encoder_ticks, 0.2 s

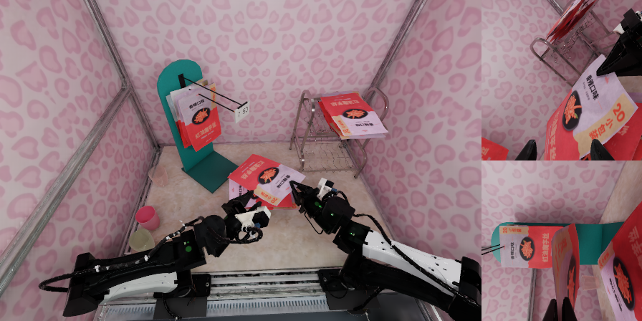R joints 47 47 24 20 20 87, 263 -107 265, 89 46 -5, -2 -8 -100, 3. L joints -74 44 34 10 -33 45, 173 44 323, 76 -65 -2, -47 -53 -70, 43. Camera -145 95 870, 66 -2 -75, -3 -100 0
2587,2586,2326,2276,2275,3039,3,1211,2546,2437,2159,1674,2565,43

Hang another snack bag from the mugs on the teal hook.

2590,2585,2327,2348,2282,3048,0,1161,2579,2426,2208,1599,2598,44
